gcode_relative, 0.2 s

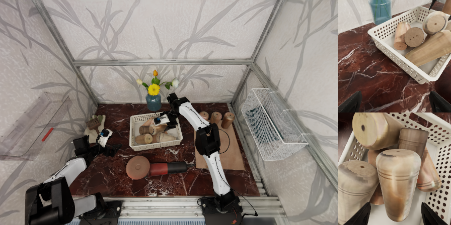R 436 -18 127, -2 55 -83, 88 40 25, 73. L 329 274 127, 68 -55 -48, -62 -78 1, 95. Camera -91 -45 878, 64 -1 -76, -4 -100 -1

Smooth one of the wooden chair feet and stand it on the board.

T1 G91 G1 X1.2 Y6.2 Z-7.1 A-0.3 B-0.6 C0.2 S68.0
